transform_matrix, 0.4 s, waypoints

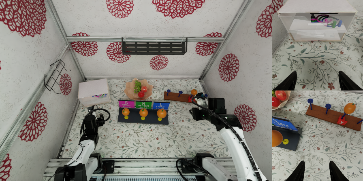R 268 -291 220, 63 11 -77, 17 -99 0, 43. L 296 356 101, 85 20 -49, 23 -97 0, 73. Camera -115 75 894, 63 -1 -78, 0 -100 0
right matrix: 0.755 0.171 0.633 0.268 0.133 -0.985 0.107 -0.291 0.642 0.004 -0.767 0.220; gripper: 0.043
left matrix: 0.475 0.228 0.850 0.296 0.109 -0.974 0.200 0.356 0.873 -0.002 -0.488 0.101; gripper: 0.073

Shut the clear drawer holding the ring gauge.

right matrix: 0.756 0.171 0.632 0.268 0.133 -0.985 0.107 -0.291 0.641 0.003 -0.768 0.220; gripper: 0.044
left matrix: 0.427 0.238 0.872 0.298 0.105 -0.971 0.214 0.355 0.898 0.000 -0.439 0.111; gripper: 0.074
